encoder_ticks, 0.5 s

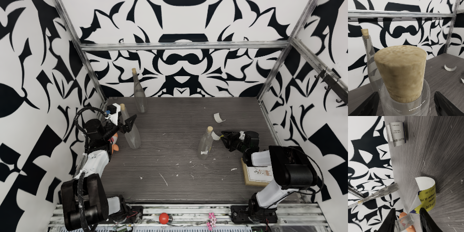R joints -1 95 26 42 -31 88, 385 -224 73, 77 50 -40, -43 -6 -90, 31. L joints 17 74 38 37 48 2, 390 279 268, 83 -55 -2, -55 -83 -2, 72. Camera -129 54 887, 63 0 -78, 0 -100 -1
2034,3133,2348,2530,1690,3046,31,2239,2895,2484,2464,2596,2069,72

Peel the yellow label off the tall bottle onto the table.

2000,2974,2328,2410,1679,2972,32,2343,2761,2407,2360,2711,2089,72
